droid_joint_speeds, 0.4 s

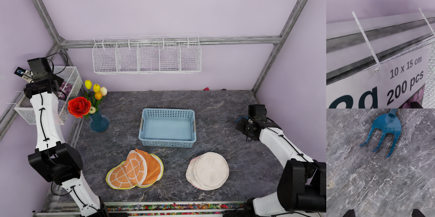R joints -5 85 58 -29 8 29, 375 -368 125, 52 -21 -82, -56 -82 -15, 54. L joints 22 110 124 -49 -15 -42, 476 540 351, 64 52 -57, 77 -47 43, 55. Camera -101 49 892, 63 0 -78, -2 -100 -1

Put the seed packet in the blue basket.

[0.03, 0.50, 0.41, 0.05, 0.37, 0.20, 0.45, 0.08, 0.02, -0.01, 0.14, 0.41, 0.23, 0.48]
